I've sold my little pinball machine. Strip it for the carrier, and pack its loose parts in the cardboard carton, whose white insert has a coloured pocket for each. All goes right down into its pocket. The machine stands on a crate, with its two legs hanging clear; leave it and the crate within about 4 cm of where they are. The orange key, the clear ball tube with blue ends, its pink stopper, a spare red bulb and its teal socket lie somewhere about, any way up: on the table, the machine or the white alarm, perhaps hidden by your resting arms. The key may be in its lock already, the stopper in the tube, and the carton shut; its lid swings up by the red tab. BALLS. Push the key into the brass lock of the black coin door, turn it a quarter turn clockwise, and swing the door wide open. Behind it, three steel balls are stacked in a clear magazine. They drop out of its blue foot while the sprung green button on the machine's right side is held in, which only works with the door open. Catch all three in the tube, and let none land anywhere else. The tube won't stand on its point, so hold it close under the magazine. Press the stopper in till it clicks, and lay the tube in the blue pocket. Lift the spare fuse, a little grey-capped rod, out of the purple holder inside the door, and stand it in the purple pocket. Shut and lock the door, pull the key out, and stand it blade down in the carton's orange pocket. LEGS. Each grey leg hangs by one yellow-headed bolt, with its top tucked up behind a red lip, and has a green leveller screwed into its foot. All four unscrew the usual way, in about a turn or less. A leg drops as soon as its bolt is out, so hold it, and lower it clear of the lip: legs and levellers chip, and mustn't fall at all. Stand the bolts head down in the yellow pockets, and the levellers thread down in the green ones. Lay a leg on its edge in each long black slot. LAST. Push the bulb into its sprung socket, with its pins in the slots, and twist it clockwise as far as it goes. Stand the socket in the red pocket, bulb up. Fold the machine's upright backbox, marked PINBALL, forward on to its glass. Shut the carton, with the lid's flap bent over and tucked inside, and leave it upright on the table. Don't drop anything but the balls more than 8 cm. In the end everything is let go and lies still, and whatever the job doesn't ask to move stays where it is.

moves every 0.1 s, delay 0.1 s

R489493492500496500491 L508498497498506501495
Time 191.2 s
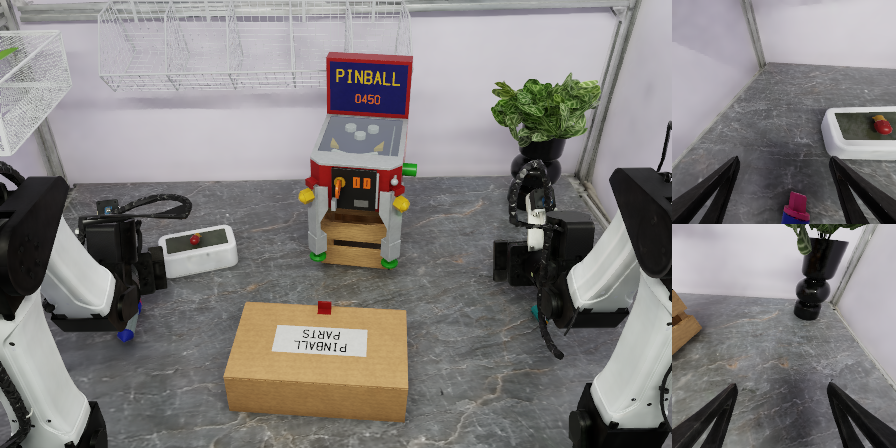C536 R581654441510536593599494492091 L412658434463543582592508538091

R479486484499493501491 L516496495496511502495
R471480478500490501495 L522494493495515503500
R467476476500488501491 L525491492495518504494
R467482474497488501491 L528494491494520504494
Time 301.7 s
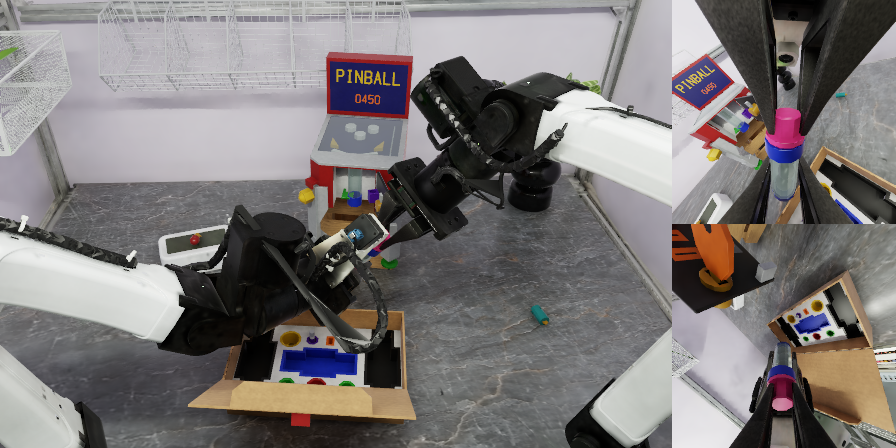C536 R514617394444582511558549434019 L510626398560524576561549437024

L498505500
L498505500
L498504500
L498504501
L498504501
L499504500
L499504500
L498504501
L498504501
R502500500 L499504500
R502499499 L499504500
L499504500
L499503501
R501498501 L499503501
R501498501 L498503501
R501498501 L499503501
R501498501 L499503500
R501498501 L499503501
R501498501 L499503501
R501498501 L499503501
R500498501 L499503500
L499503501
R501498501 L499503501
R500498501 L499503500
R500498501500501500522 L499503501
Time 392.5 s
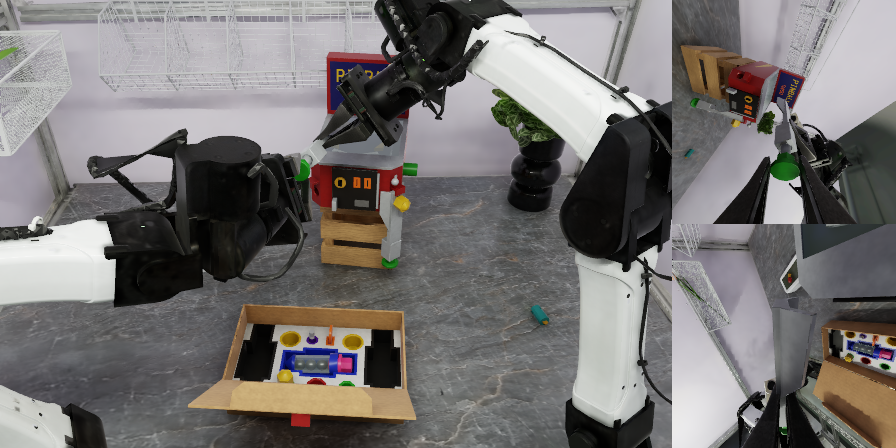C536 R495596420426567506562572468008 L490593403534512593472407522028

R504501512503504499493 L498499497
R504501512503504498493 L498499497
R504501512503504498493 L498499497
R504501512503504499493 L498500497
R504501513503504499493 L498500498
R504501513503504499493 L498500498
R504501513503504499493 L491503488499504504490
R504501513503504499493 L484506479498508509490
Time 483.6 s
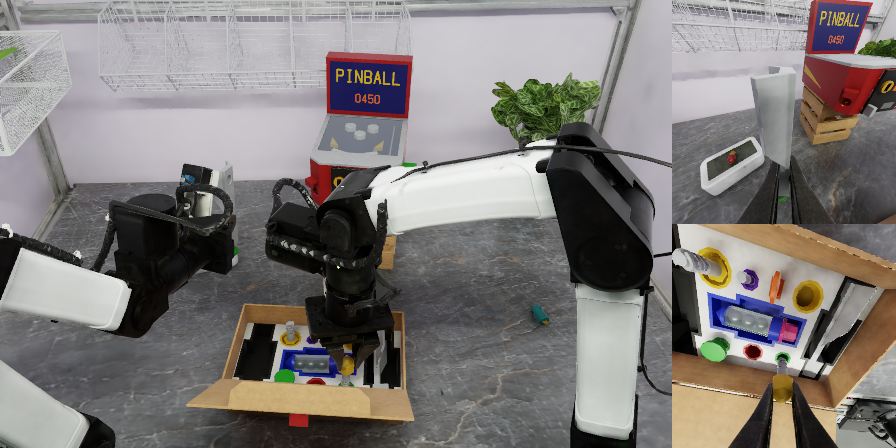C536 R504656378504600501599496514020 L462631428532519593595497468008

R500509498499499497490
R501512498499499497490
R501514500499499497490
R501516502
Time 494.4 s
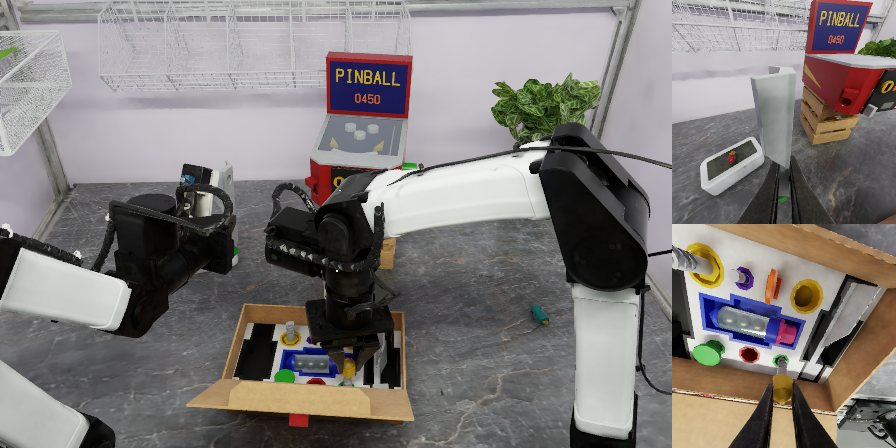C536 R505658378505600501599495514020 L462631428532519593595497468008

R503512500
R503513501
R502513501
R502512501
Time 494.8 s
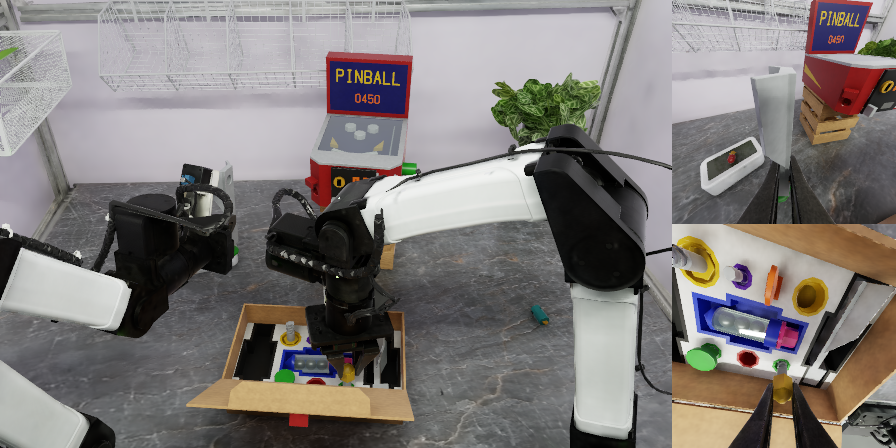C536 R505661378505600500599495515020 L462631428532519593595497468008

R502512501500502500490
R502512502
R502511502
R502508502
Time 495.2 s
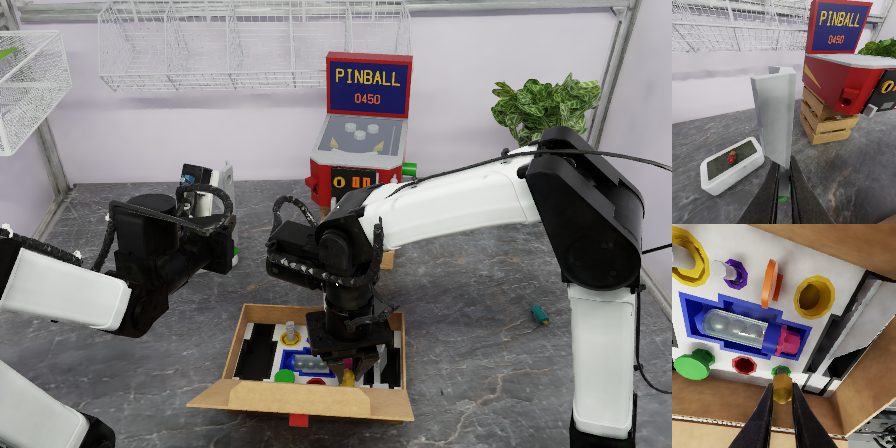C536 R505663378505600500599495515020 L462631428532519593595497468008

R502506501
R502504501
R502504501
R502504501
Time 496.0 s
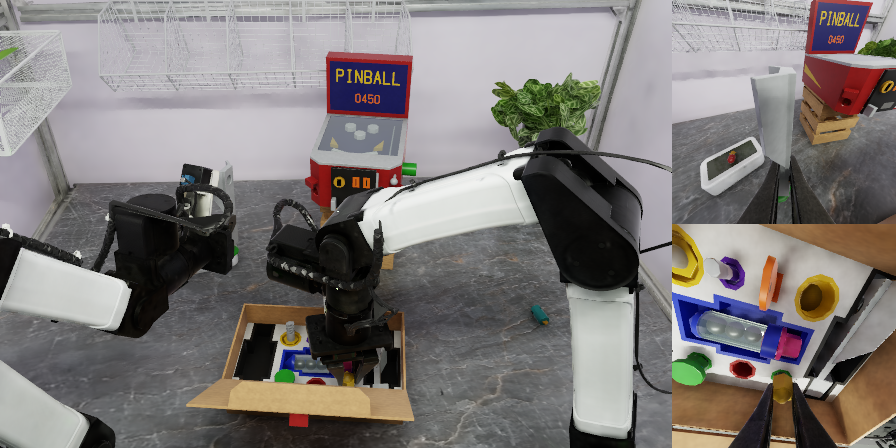C536 R505664378505600500599495514020 L462631428532519593595497468008

R502503500500501500514 L507500498493498497493
R502502500500500500514 L514500497485497494493
R502487500500500500511 L516499496481496493493
R499468501 L514496496481495492493
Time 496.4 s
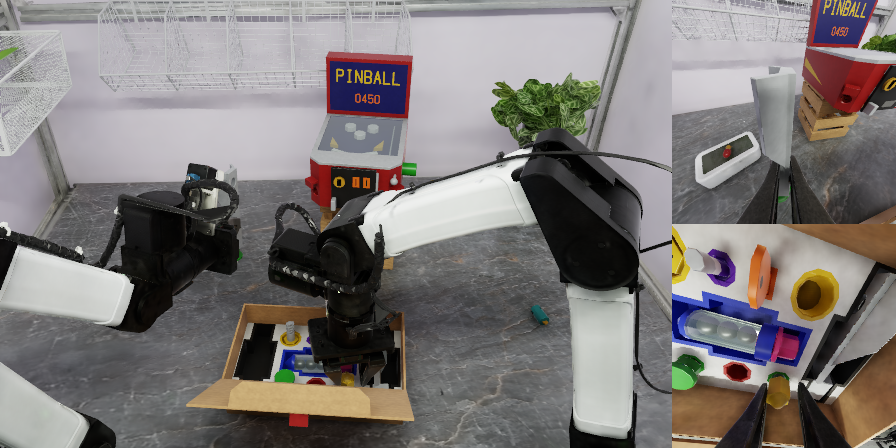C536 R506666377506600500599494514032 L465632428532525591595493469008

R498460502 L506501496482494494493
R498454504502504506500 L506508495478493494493
R502452503503507509500 L509508494476493493493
R504458504504511514500 L513505493475493492493
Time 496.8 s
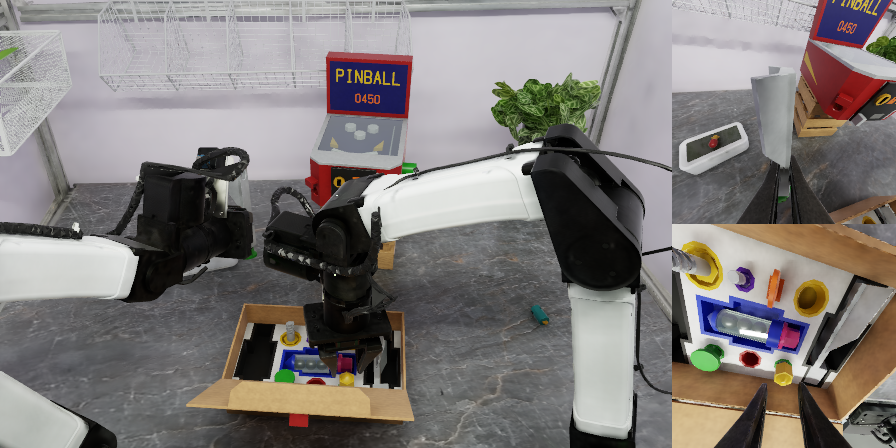C536 R505658378505600500599495513033 L469630428530538587595481475008

R500464507505514519500 L513508493473492492493
R499474507505516522500 L512513491471492493493
R496481507504517523500 L511515490470492493493
R492481508505517524500 L511515488471492493493
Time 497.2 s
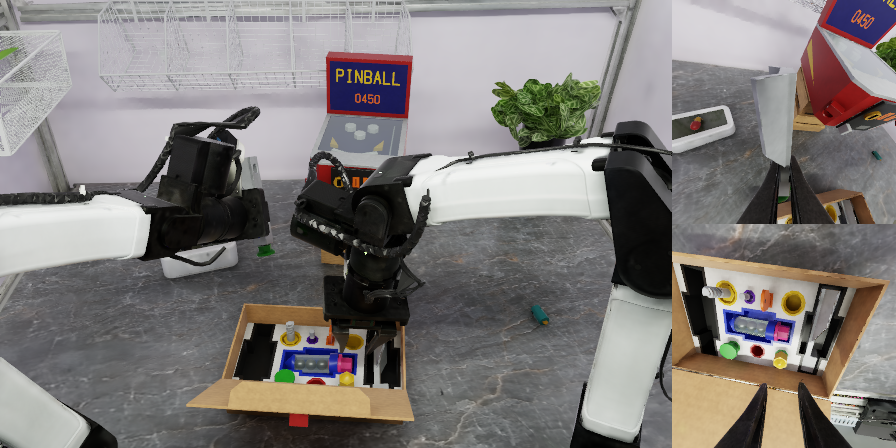C536 R508651380491599506600509499033 L475629427530554579594468486008

R488478510506517526500 L512513487471493493493
R486476511506517528505 L514512486471494493493
R486475512506517528505 L515511485470494492493
R486475512507517528500 L514511485470494492493
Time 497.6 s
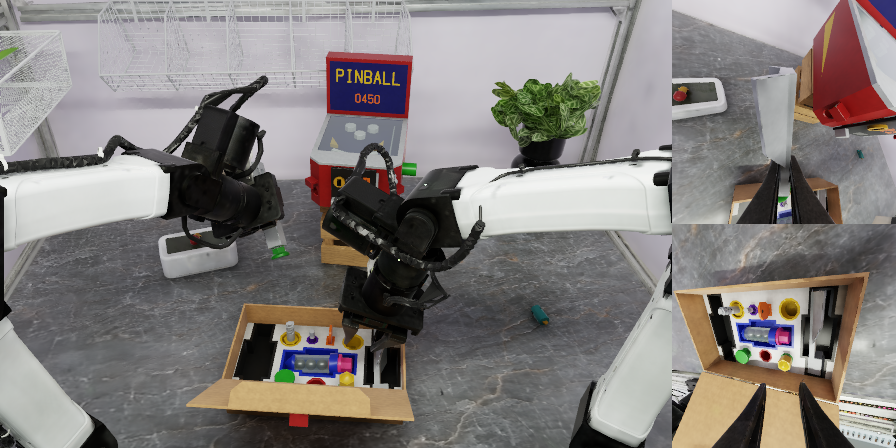C536 R509649381475596514595527483036 L479630427529569566591459502008

R486474513507517528500 L513511484470494492493
R486473512508517528500 L513510483470494492493
R486471513509517529500 L513510482470494492493
R486470514509517529505 L514509482470494492493
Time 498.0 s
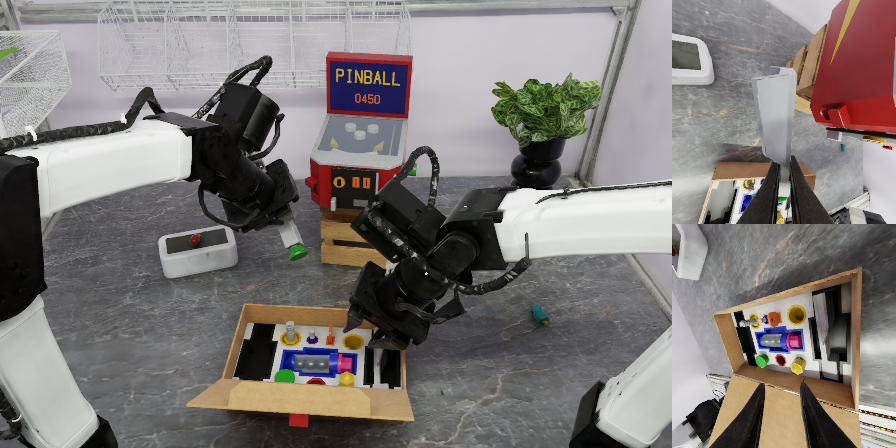C536 R508647383457587525581549468037 L486630426533581548586453521008

R487469515509518529505 L514508481469495492493
R486468515510518529500 L514508480469495492493
R487467514510518529500 L514507480469495492493
R488466515510518529500 L512507480469494492493
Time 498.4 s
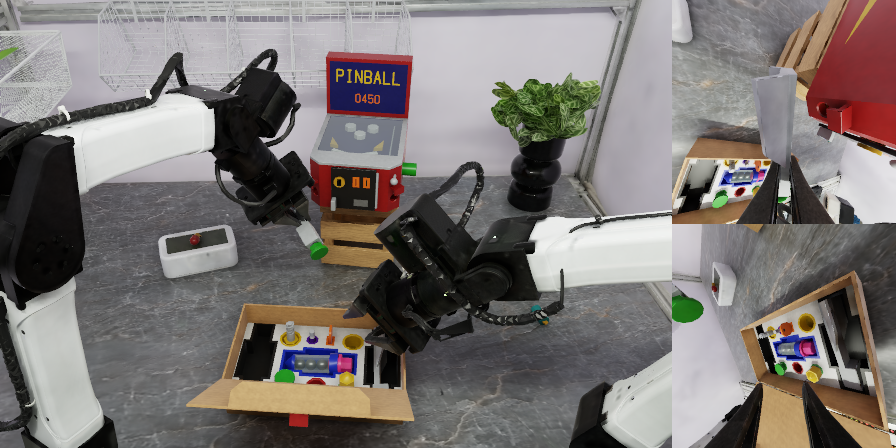C536 R508645386448577537565564459041 L491630425539587532581452534008

R490464516510518530500 L512506480468494492493
R490463516510518530500 L505506482475495495493
R491462515510518530500 L500505483482497497493
R492461514510518530505 L496504484488498500493
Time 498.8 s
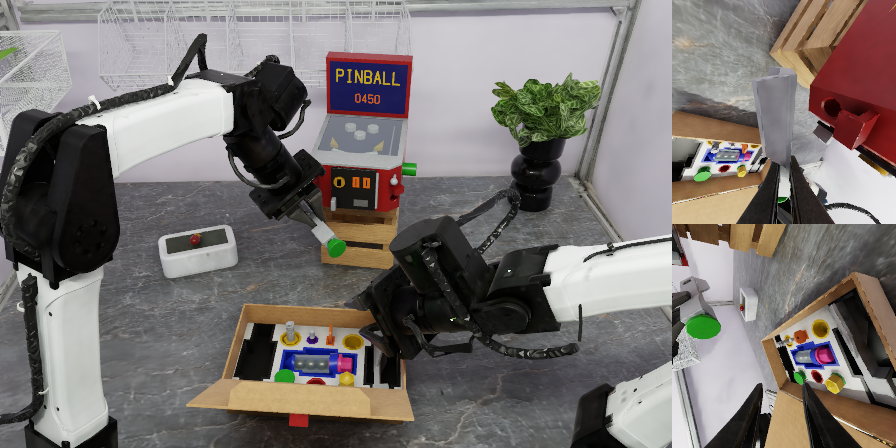C536 R507643389442563551544578454041 L496631423545588515575454548008

R494461514511519531505 L496503487491499500493
R495460514511519531500 L496502490493499500493
R496460514510519532500 L496502491493500500493
R496461514510520531500 L496501493495500501493
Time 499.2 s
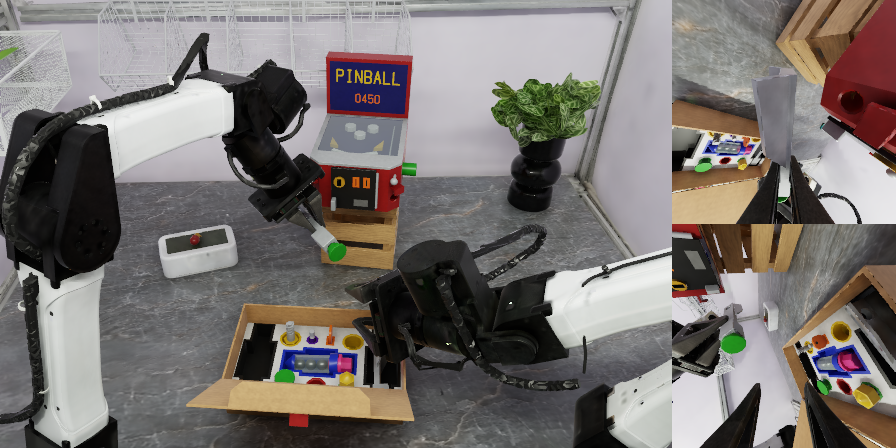C536 R506640391441546566519588455046 L496631421545589510574456551008

R498464513509520531500 L497501496496500501493
R497467515508516526500 L499502497
R497468517507512522500 L499503499
R495470516506508518500 L499502500
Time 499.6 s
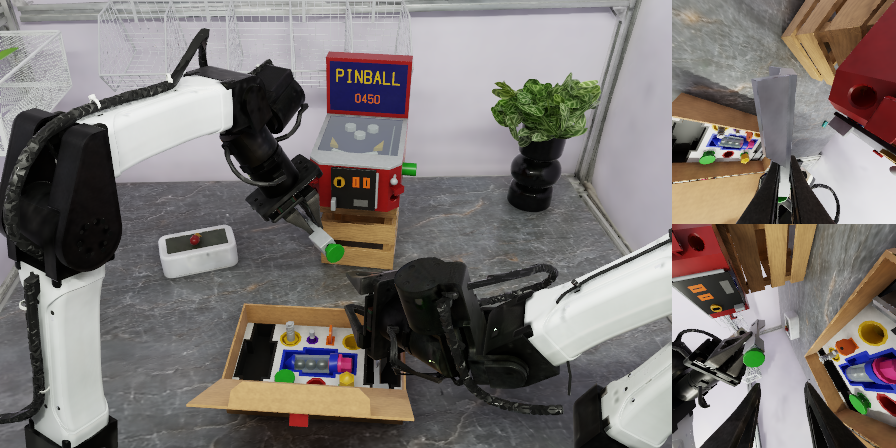C536 R505636395446529579492592461046 L495631419544589507574459553008

R495474513505505515500
R495476513505504513500
R494477512504504511500
R493478511504503511500
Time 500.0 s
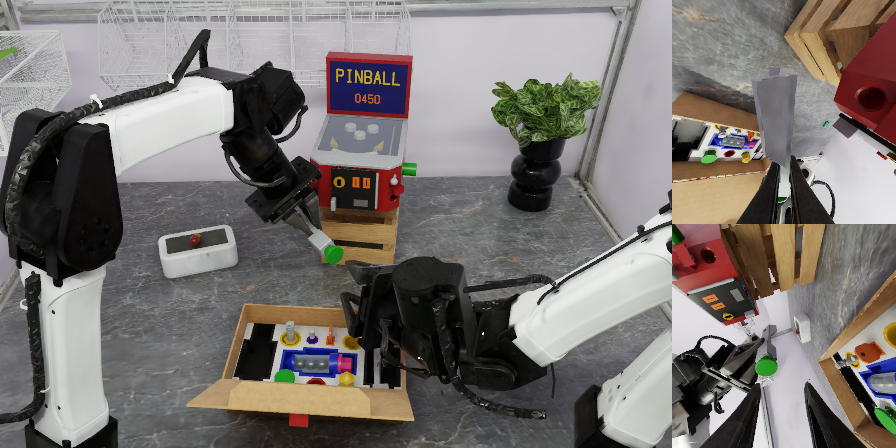C536 R505635398448525582485592463046 L495632419544589506574460553008

R493477511504503510500
R493475509504502510500
R493474506504501509500
R494475504504501509500
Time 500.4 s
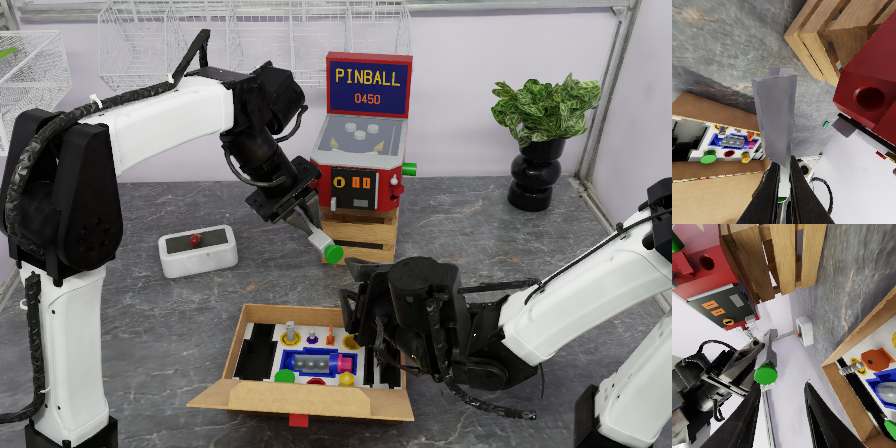C536 R504636401449523583482591464046 L495632419544589506574459553008

R494477503504500508500
R495478503503500507500
R494479503503500507500
R495482502503500506500
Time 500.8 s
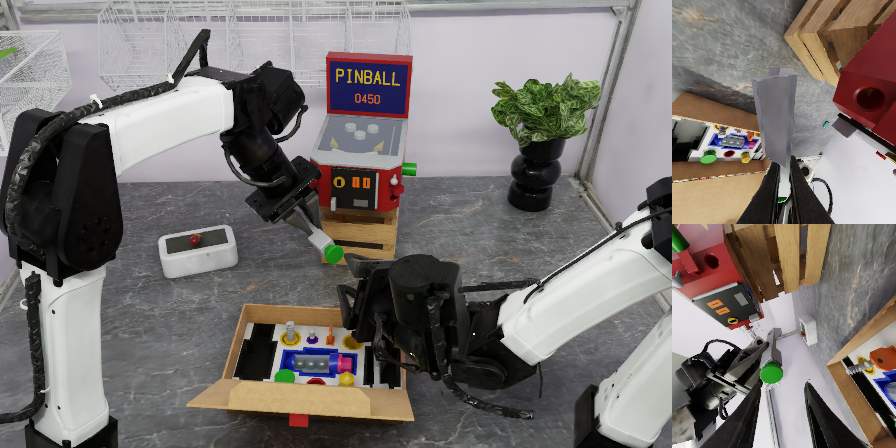C536 R504634401449521584479591465046 L495632420544589506574459553008

R497487502502500504500
R500494501
R500498500
hold
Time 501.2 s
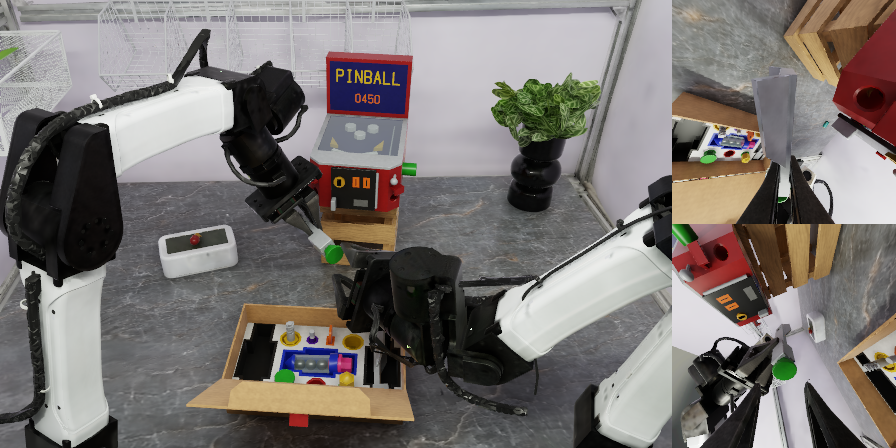C536 R503630402448517584475591466046 L495632420544589506574459553008

hold
R500501502
R500503504500500501500
R500503505
R498505505
R495508505498498500500
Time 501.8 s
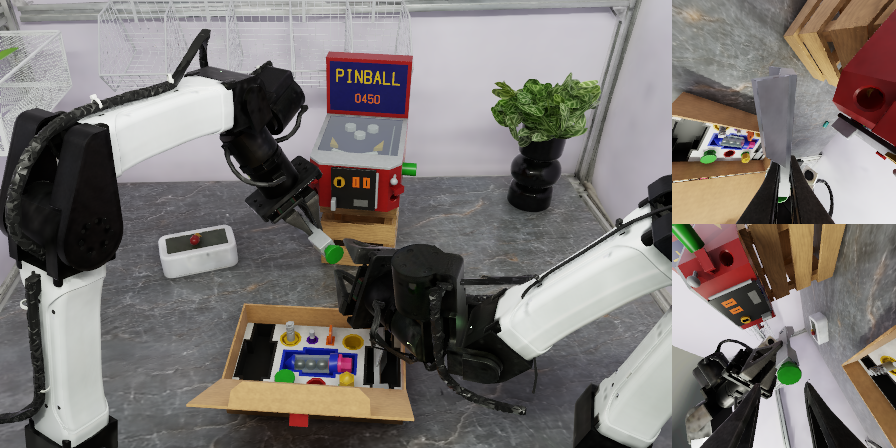C536 R503629403450516585473591467046 L495632420544589506574459553008

R494509505
R493507505
R492506505
R492506504
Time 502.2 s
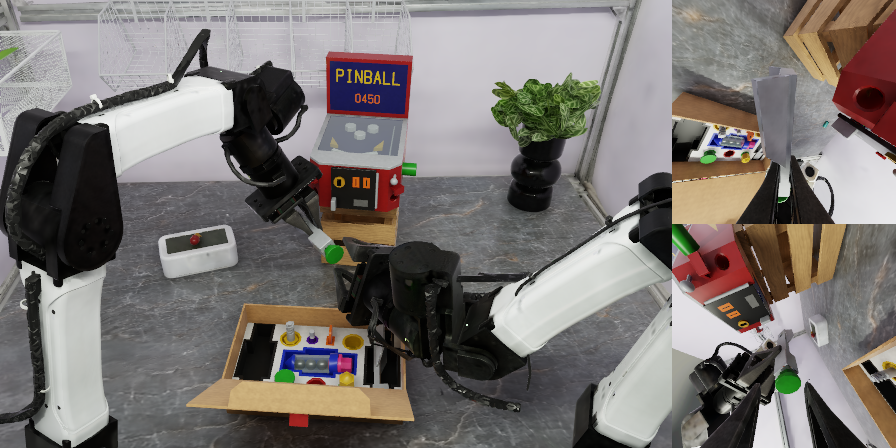C536 R503631405450516585473591467046 L495632420544589506574459553008

R492506505
R492506505
R492505505
R493505502
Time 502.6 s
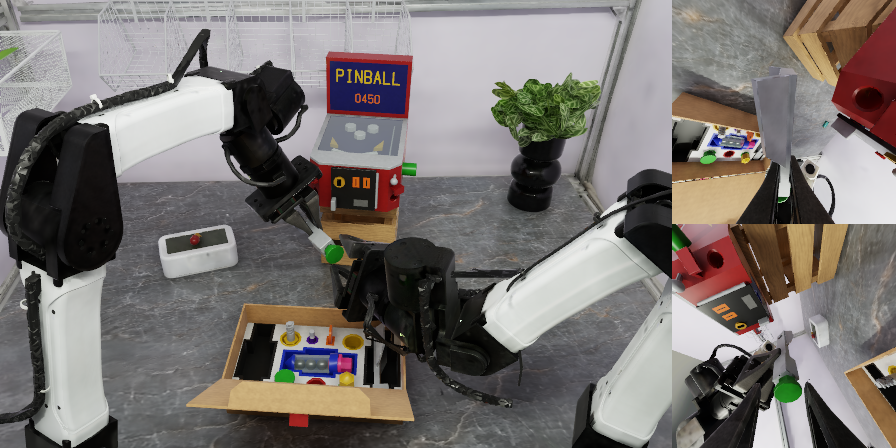C536 R502631407450516585473590467046 L495632420544589507574459553008

R495505500
R496506499
R496506499
R497506499
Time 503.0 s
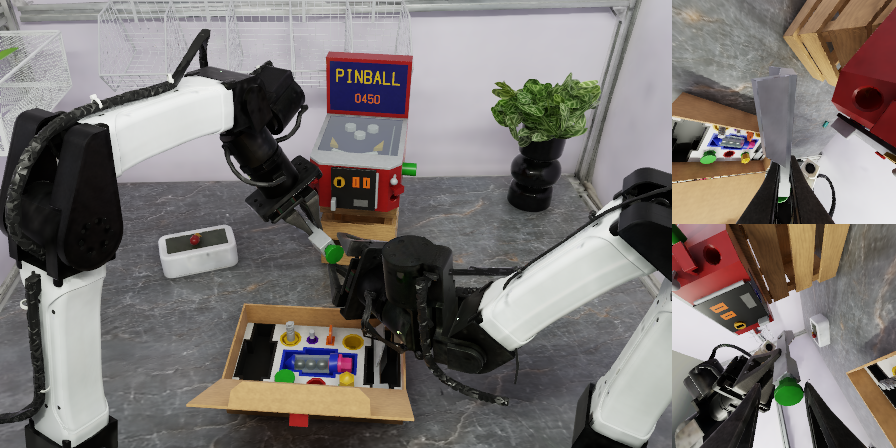C536 R501631408449516585473590467046 L495632420544589507574459553008

R497506499
R498503500
R499502500
hold
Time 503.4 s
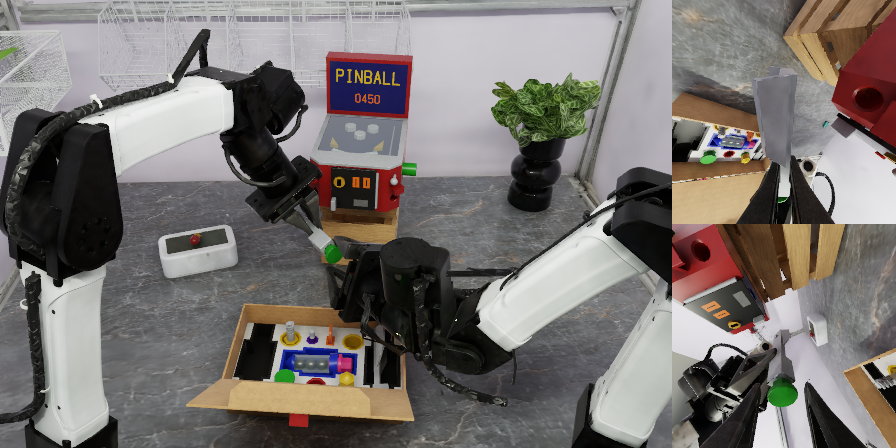C536 R500632408448517584474590465046 L495632420544589507574459553008

hold
hold
R501500500500500500473
R501500500501500500473
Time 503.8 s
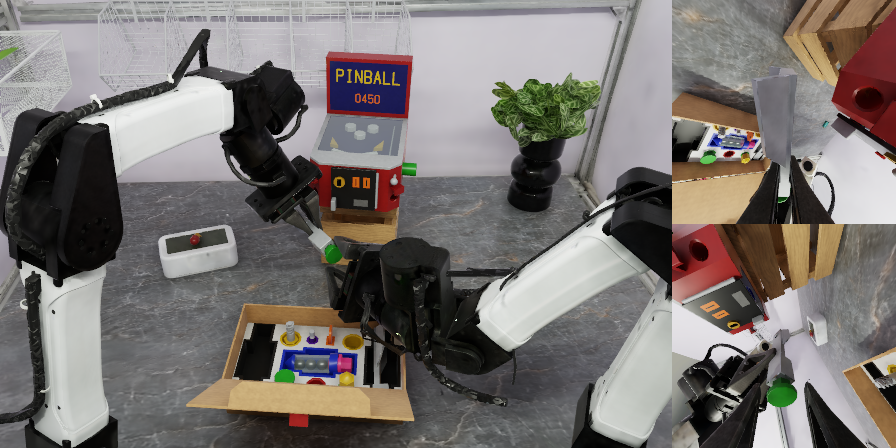C536 R500632408448517584474590465040 L495632420544589507574459553008

R501500500500500500485
R501501500500500500493
R501501500500500500493
R501501500500500500493
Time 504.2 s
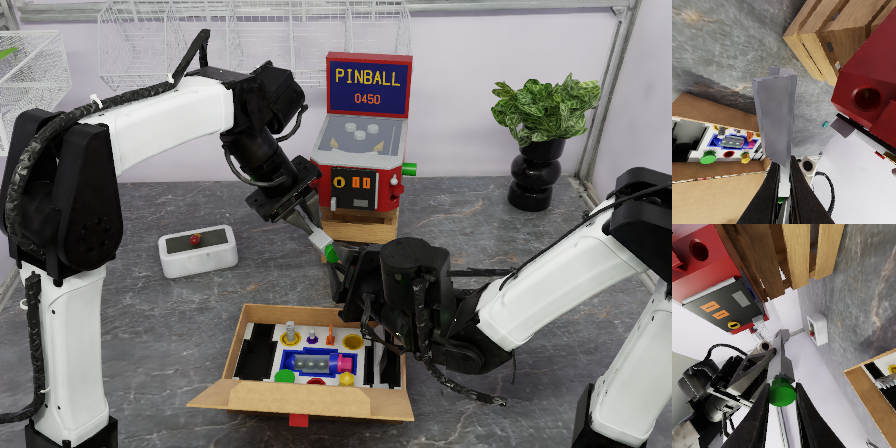C536 R500632408448517584474590465027 L495631420545589507574459553008

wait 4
R501501499512498479490
R501501499523496459490
R501501499533494442490
R501501498538493433490
R501501498540493429490
